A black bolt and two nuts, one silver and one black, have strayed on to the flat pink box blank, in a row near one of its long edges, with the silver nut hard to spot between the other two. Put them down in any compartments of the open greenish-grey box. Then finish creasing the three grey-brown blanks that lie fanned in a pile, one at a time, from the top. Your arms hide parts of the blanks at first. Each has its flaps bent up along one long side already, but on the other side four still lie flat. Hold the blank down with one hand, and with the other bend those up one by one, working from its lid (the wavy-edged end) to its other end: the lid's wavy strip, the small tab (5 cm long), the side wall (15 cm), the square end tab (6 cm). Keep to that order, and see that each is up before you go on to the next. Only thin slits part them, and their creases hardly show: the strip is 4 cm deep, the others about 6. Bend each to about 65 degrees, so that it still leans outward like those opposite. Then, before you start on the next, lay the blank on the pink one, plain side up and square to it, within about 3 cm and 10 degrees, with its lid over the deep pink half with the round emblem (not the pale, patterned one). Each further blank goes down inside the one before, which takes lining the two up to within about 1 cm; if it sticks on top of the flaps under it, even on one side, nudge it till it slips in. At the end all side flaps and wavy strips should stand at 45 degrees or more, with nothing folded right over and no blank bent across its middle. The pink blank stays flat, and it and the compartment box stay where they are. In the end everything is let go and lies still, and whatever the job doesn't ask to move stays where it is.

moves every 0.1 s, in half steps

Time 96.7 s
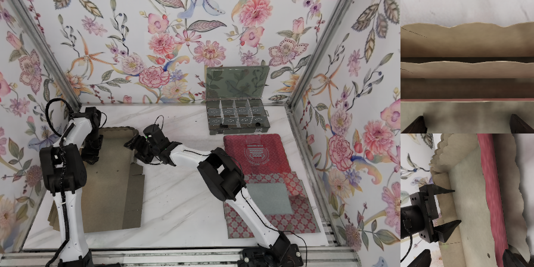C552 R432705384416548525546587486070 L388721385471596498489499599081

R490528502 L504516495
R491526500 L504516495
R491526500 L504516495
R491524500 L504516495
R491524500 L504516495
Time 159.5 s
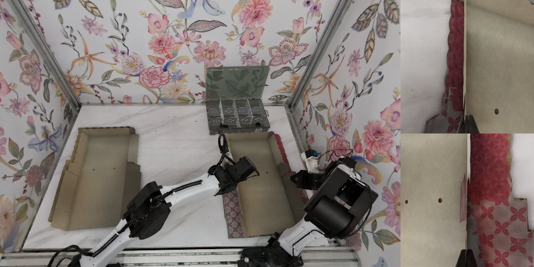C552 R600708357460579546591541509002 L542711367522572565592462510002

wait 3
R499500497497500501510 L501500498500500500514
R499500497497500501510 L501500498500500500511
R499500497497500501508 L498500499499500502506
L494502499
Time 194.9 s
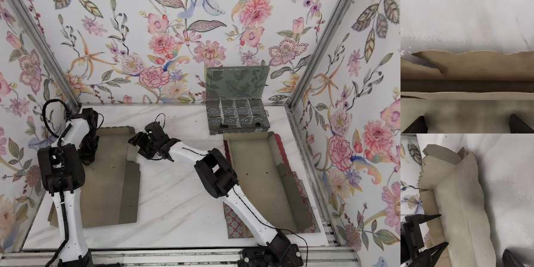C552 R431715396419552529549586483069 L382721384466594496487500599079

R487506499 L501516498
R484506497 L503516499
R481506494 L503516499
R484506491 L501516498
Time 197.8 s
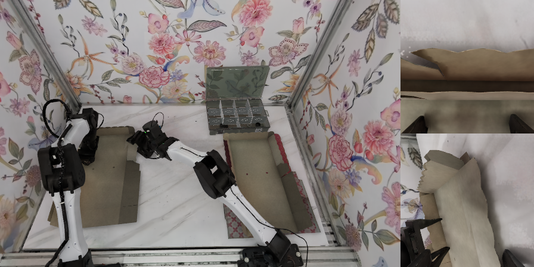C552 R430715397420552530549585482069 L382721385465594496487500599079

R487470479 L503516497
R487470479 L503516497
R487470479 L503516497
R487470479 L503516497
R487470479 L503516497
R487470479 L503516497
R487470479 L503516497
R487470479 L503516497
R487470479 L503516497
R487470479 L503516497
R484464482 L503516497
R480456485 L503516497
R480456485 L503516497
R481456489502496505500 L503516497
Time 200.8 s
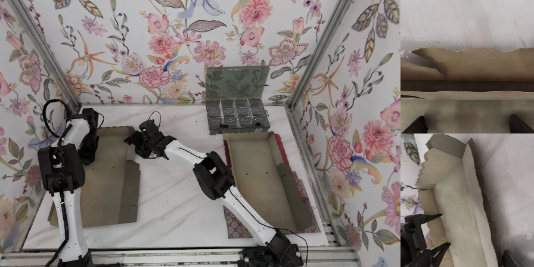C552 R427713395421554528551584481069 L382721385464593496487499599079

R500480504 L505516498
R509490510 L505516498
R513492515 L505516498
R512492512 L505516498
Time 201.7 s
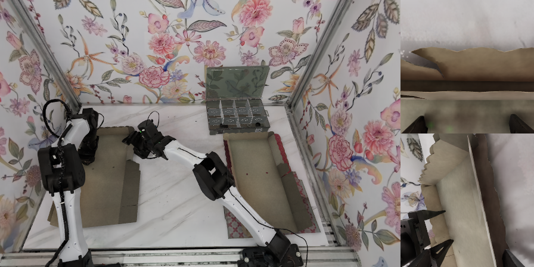C552 R426712394420554527551584482069 L382721385464593496487499599079

R505494504 L506516496
R501494503 L505516498
R500494500 L506516496
L506516496
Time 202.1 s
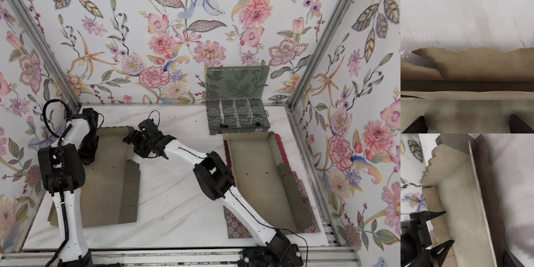C552 R427711395420554527551584482069 L382721385464593496487499599079

L506516496
L506516496
R501506498 L506516496
R501506498 L506516496
R499506497 L506516496
R501506498 L506516496
R499506497 L506516496
R494506493 L506516496
R490506489 L506516496
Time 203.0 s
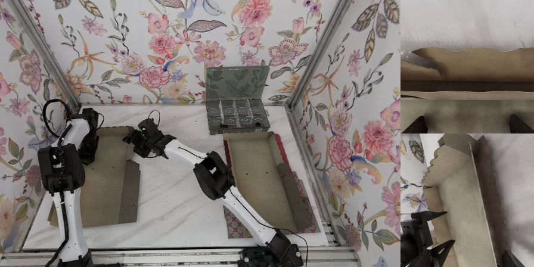C552 R427710395420554528551584482069 L382721385464593496487499599079

R484504487 L506516496
R482504486 L506516496
R479502482 L506516496
R476498481 L506516496
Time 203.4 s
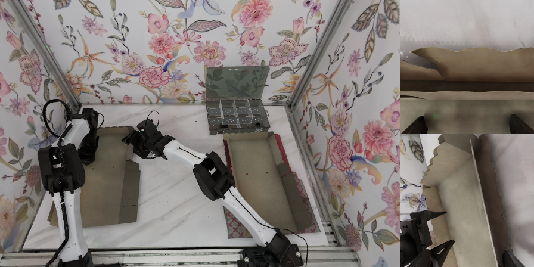C552 R426710394421554529551584482069 L382721385464593496487499599079

R479496484 L506516496
R478494486 L506516496
R478500486 L506516496
R480506485 L506516496
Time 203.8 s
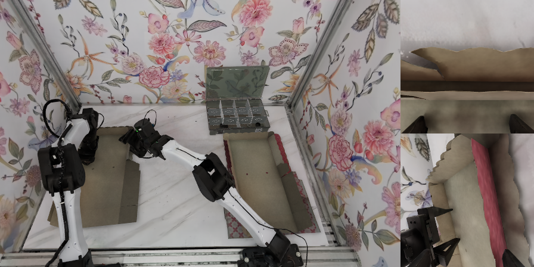C552 R424706393420552529550585484069 L382721385464593496487499599079

R486516487 L506516496
R491530490492500499500 L504516495
R493534491493502497500 L506516496
R495532491493502497500 L506516496
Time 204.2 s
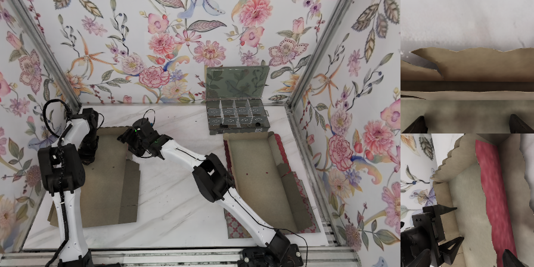C552 R423705392420551530549586485069 L382721385464593496487499599079

R495532491493502497500 L504516495
R495532491493500497500 L506516496
R496530494494500498500 L506516496
R498530495 L504516495
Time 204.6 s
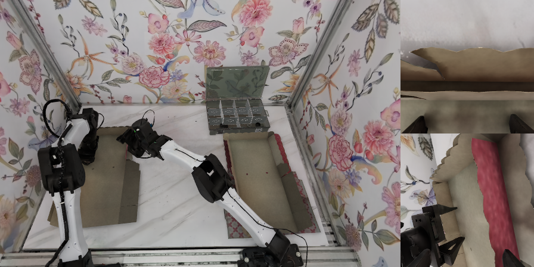C552 R422706392420552529549586483069 L382721385464593496487499599079

R500528496 L504516495
R501518498 L506516496
R502510501 L506516496
L506516496
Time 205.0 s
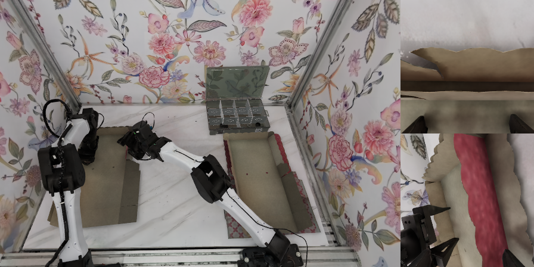C552 R422709391420553529550585482069 L382721385464593496487499599079

L506516496
L504516495
R511492505500494500500 L506516496
R522486510500490500500 L506516496
R528466521505490504500 L504514495
R538448538509492508500 L504516495
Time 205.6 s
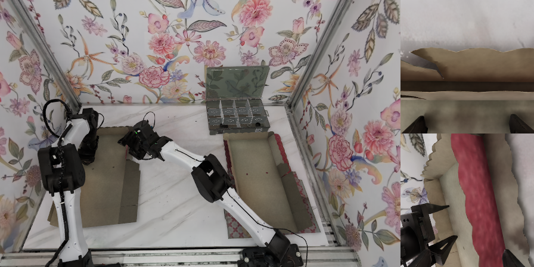C552 R424710392420554526551584482069 L382721385464593496487499599079

R550424546516498513500 L506516496
R552392546524500521500 L504516495
R551378518525500522500 L504516495
R543370492525500524500 L504516495
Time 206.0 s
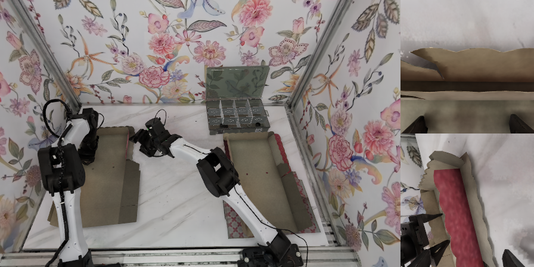C552 R434711396421554528550584481069 L382721385464593496487499599079

R537402466518494514500 L504516495
R532436455511490505500 L504516495
R527464457507488499500 L504514495
R521492450501482492500 L506516496
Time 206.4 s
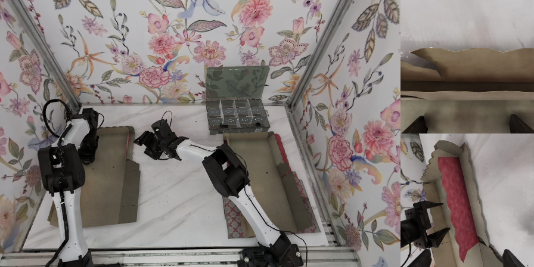C552 R441708390421555527552584482069 L382721385464593496487499599079

R515504445498478488500 L506516496
R507500444500476489500 L504514495
R503496443500476489500 L504516495
R498492445501476492500 L504516495
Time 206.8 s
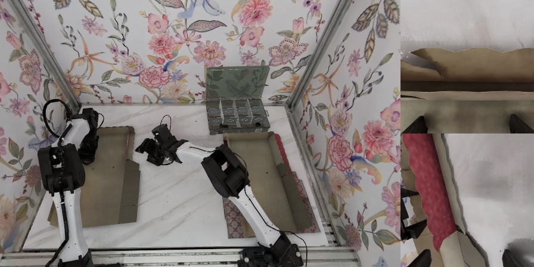C552 R442715384423561518559579484069 L382721385464593496487499599079

R498490449502478494500 L506516496
R496488459503482497500 L504516495
R495492465503486499500 L506516496
R496500474501494498500 L506516496
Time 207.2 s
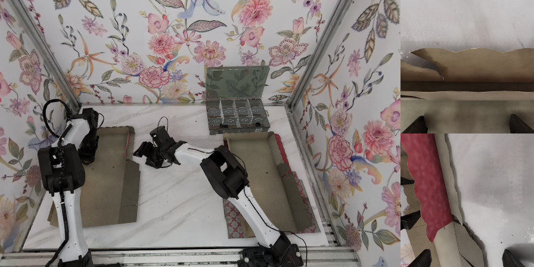C552 R441715380423562514561579489069 L382721385464593496487499599079

R496508479498498499500 L504516495
R498510484 L504516495
R497512486495500496500 L504516495
R495514487495500496500 L504516495
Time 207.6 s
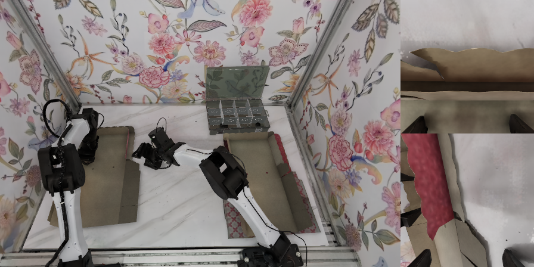C552 R440715379422561514560579489069 L381721385464593496487499599079

R490516487496500494500 L506516496
R489518486494500493500 L504516495
R490514487495498496500 L506516496
R494512489497498497500 L504516495
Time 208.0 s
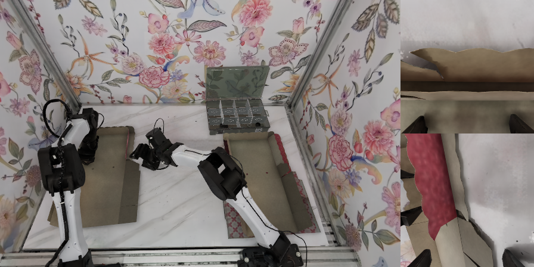C552 R437715378422561513560579490069 L381721385464593496487499599079

R499512493 L504516495
R501512494 L504516495
R501512494 L507516494
R501512494 L504514495
R501512494 L504516495
R501512494 L507516494
R502512494 L506516496
R502512494 L507516494
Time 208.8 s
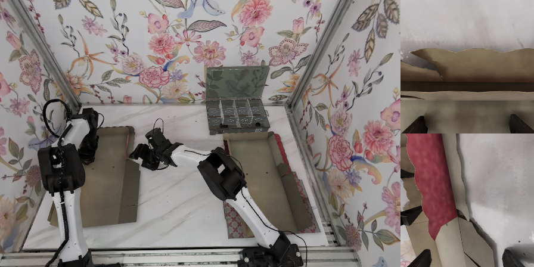C552 R437715377422561512560579490069 L381721385464593496487499599079

R504512495 L504516495
R504512495 L507516494
R504512495 L507516494
R504512495 L507516494
R504510495 L505516493
R502500494 L505516493
R505490493 L507516494
R506490485 L507516494
R507488479 L507516494
R507488473 L507516494
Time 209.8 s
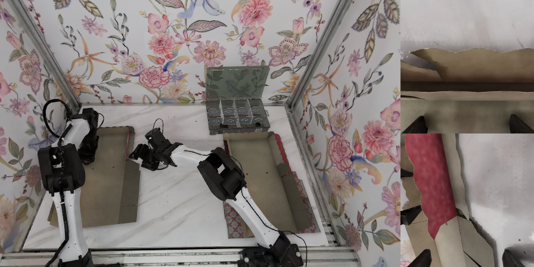C552 R437715377422562512561579490069 L381721385464593497487499599079

R507490468 L505516493
R508490471 L507516494
R509490480 L507516494
R511488490 L507516494
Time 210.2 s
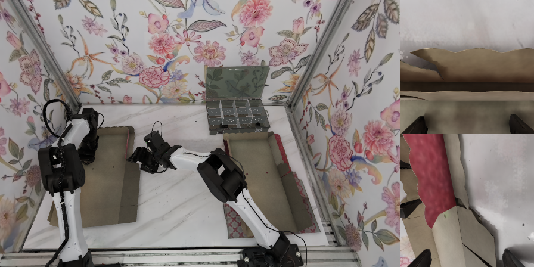C552 R437715373422562511561579491069 L381721385464593497487499599079

R511494494 L507516494
R509500493 L507516494
R509506493 L507516494
R509510493 L507516494
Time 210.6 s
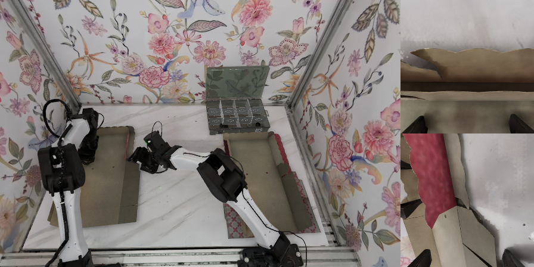C552 R436715373422561511561579491069 L381721385464593497487499599079

R509508493 L507516494
R511508494 L507516494
R511508494 L507516494
R511508494 L507516494
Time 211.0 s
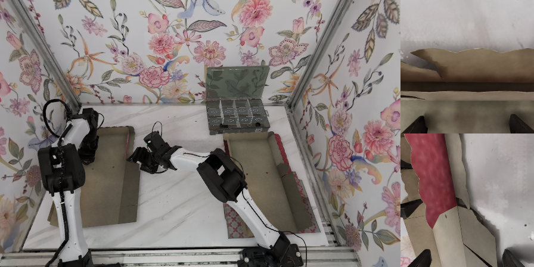C552 R436715373422561512560579491069 L381721385464593497487499599079

R511508494 L507516494
R511508494 L507516494
R511508494 L507516494
R509508495 L507516494
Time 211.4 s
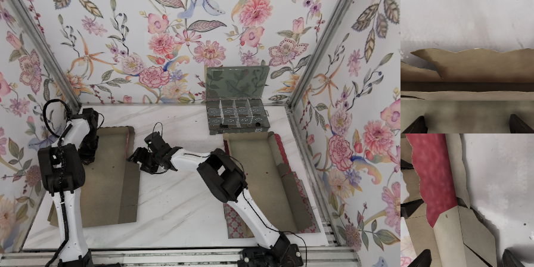C552 R437715373421560512560580491069 L381721385463593497487499599079

R508506497 L507516494
R507506499 L507516494
R507506499 L507516494
R505506498 L507516494
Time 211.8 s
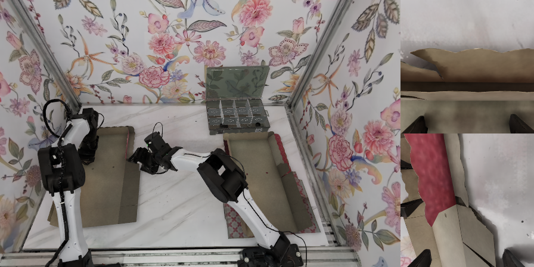C552 R437715373422561512560579490069 L381721385463593497487499599079

R504506500 L507516494
R504506500 L507516494
R503506499 L507516494
R502506501 L507516494
R502506501 L507516494
R502504501 L507516494
R502504501 L507516494
R502504501 L507516494
R502504501 L507516494
R502504501 L507516494
R502504501 L507516494
R497504503 L503516497
R491506507 L501516498
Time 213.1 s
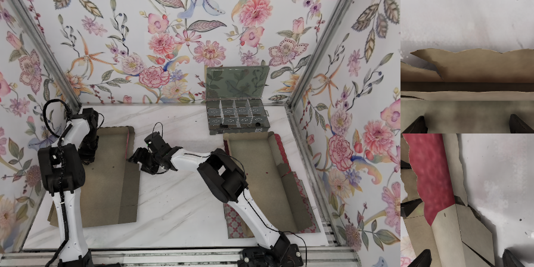C552 R437715373422562512561579490069 L381721385463593497487499599079

R484506511 L501516498
R478506515 L503516499
R472506519 L503516499
R470508520504500506500 L503516499
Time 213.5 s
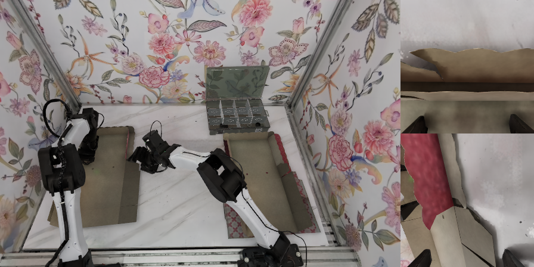C552 R437715373424564511563577488069 L381721385463593496487499599079

R473498517504500506500 L503516499
R478488510504498506500 L501516498
R482488507504498506500 L503516499
R480482506506498507500 L503516499
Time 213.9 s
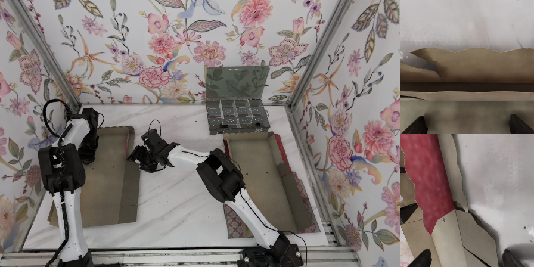C552 R436716374425565510564576487069 L381721385463593496487499599079

R477476508507498509500 L501516498
R475470507507498509500 L503516499
R473466506509498510500 L503516499
R473460506508498512500 L503516499
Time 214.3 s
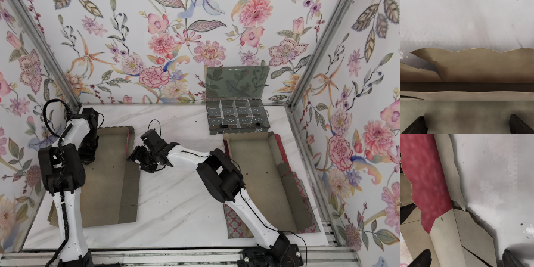C552 R436716374426567510566574486069 L381721385463593496487499599079

R471454507508498512500 L503516499
R471454507507498514500 L503516499
R470454509509498515500 L503516499
R467454510510496517500 L503516499
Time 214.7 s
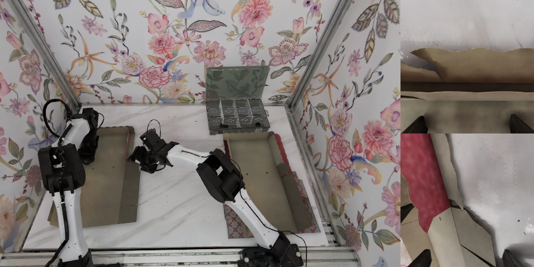C552 R437716373428568510567573484069 L381721385463593496487499599079

R467454510510496517500 L503516499
R467454510512496518500 L503516499
R467454510512496518500 L503516499
R468454512512496518500 L503516499
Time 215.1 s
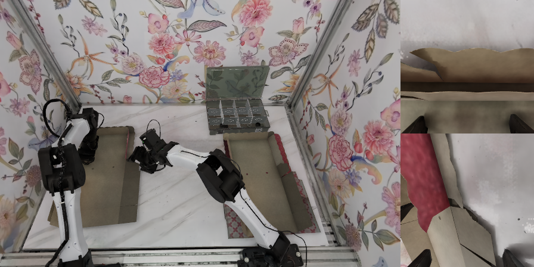C552 R436716373428569509567573484069 L381721385463593496487499599079

R468454512512496518500 L503516499
R473456517513498516500 L503516499
R478458516511500516500 L503516499
R483464514510500513500 L503516499
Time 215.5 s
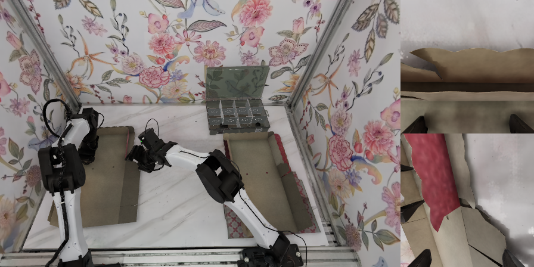C552 R434714373426567510565575486069 L381721385463593496487499599079

R489472510507500509500 L503516499
R492480508506500507500 L503516499
R496484505 L503516499
R497488503 L503516499
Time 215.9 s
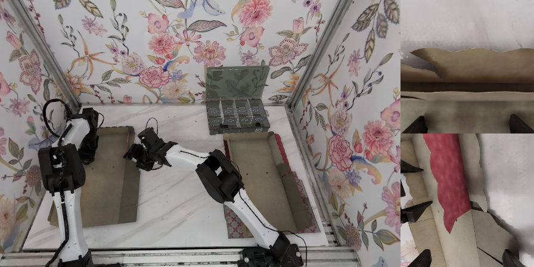C552 R433712375424563512562577489069 L381721385463593496487499599079

R500492500 L503516497
R502494501 L503516499
R502494501 L503516499
R501494498 L503516499
R502494501 L503516499
R500494500 L503516499
R502494501 L503516497
R502494501 L503516497
R501496498 L503516497
R501496498 L503516497
R501496498 L503516497
R502496501 L503516497
R502496501 L503516497
R494488499499498506500 L503516497
R486480498502498512500 L503516497
R479474498501498518500 L503516497
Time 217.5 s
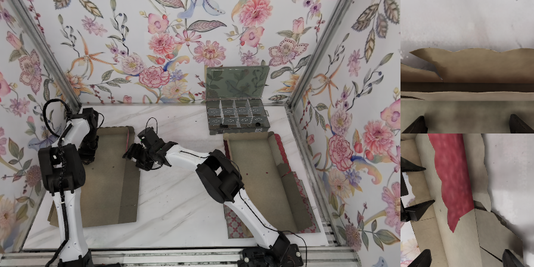C552 R432710375422561512560579489069 L381721385463593496487499599079

R475468498504500521500 L503516497
R475472498503500519500 L503516497
R475476493501500513500 L503516497
R474478491500500509500 L503516497
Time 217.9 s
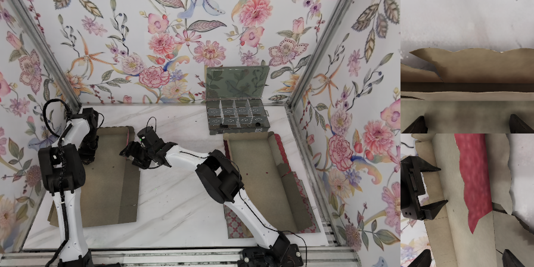C552 R429707375418556513555583490069 L381721385463593496487499599079

R471476492499498508500 L503516497
R476480496501500507500 L503516497
R483492499 L503516497
R494514498 L503516497
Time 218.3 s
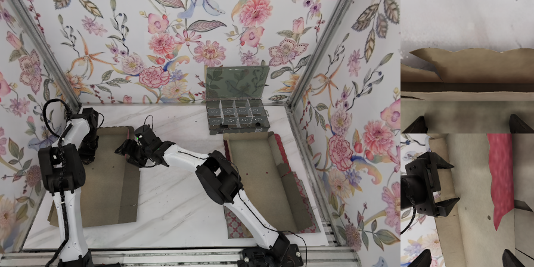C552 R426702375416552514551585492069 L381721385463593496487499599079

R496518498 L503516497
R496518498 L503516497
R496516498 L503516497
R496518498 L503516497
R496516498 L503516497
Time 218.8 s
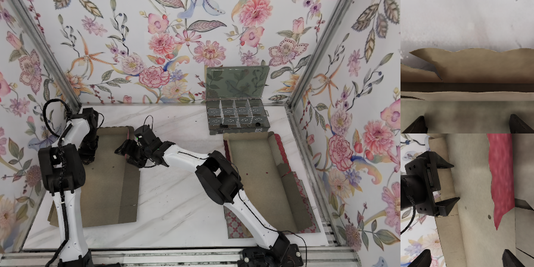C552 R426702374416552513551585491069 L381721385463593496487499599079

R498516499 L503516497
R499516502 L503516497
R501514503 L503516497
R501514503 L503516497
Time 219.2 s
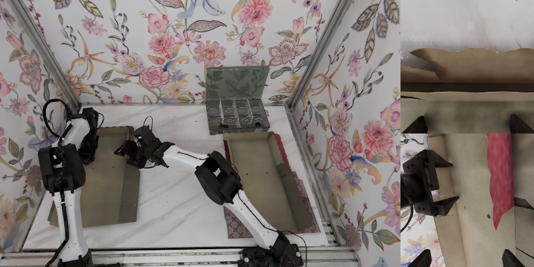C552 R425703374416552513552585491069 L381721385463593496487499599079

R501510503 L503516497
R499504502 L503516497
L503516497
L503516497
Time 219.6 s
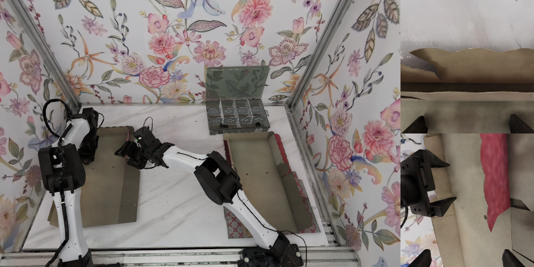C552 R425704374416553513552585491069 L381721385463593496487499599079

L503516497
L503516497
L503516497
L503516497
L503516497
R523500501497502497500 L503516497
R545500502496504494500 L503516497
R564500499492506492500 L503516497
R577484498492508492500 L503516497
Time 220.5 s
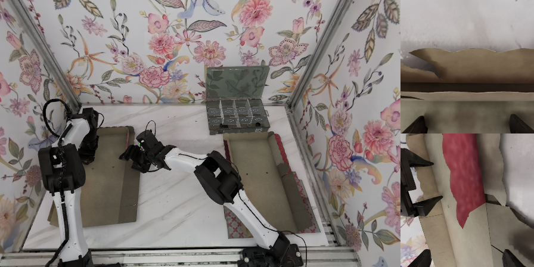C552 R430711372419558511556581486069 L381721385463593496487499599079

R577456507497510497500 L503516497
R572442510498510499500 L503516497
R548462505498506499500 L503516497
R526492500497502497500 L503516497
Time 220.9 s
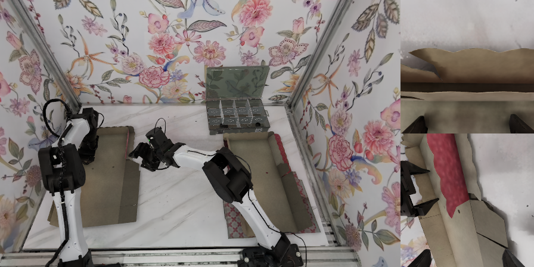C552 R439708374421560514557580482069 L381721385463593496487499599079

R511518494496500494500 L503516497
R507532490494498493500 L503516497
R505540489494498493500 L503516497
R504544491494498493500 L503516497
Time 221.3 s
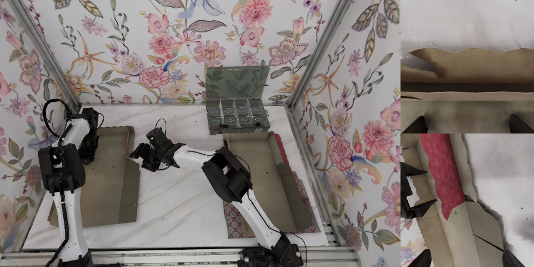C552 R439710374422561513558579481069 L381721385463593496487499599079

R501538494494498493500 L503516497
R498526495495498496500 L503516497
R497514497 L503516497
R497514492 L503516497
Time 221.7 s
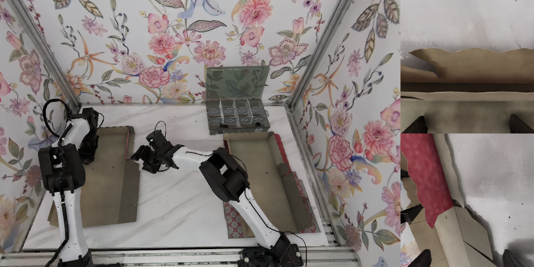C552 R439714374423562512559578480069 L381721385463593496487499599079

R497516492 L503516497
R495522491 L503516497
R495516491 L503516497
R497514492 L503516497
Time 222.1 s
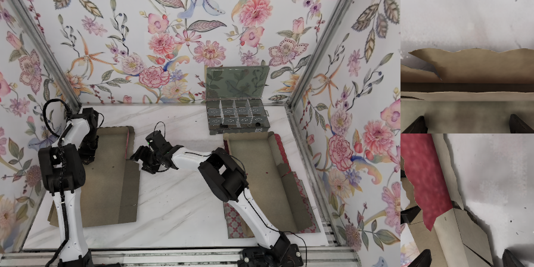C552 R438715374422562512559578481069 L381721385463593496487499599080

R500514491495498496500 L503516497
R502514490496498494500 L503516497
R504514491496498494500 L503516497
R506514487496498494500 L503516497
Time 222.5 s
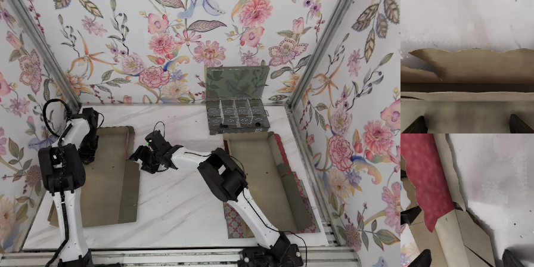C552 R437715374422561512559579481069 L381721385463593496487499599079

R506514487496498494500 L503516497
R505514489496498494500 L503516497
R507514490496498494500 L503516497
R507514490495498496500 L503516497
R508514492 L504516495
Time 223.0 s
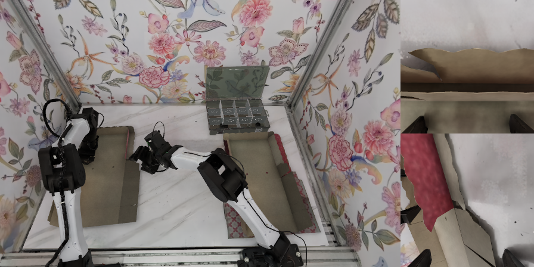C552 R437715374422562512559578481069 L381721385463593496487499599080

R507514494 L504516495
R507514494 L504516495
R507512494 L504516495
R507512494 L504516495
R507512494 L504516495
R507512494 L503516497
R507512494 L504516495
R507512494 L503516497
R506510496 L503516497
R505510498 L504516495
R505508498 L504516495
R505508498 L504516495
R505508498 L504516495
R505508498 L504516495
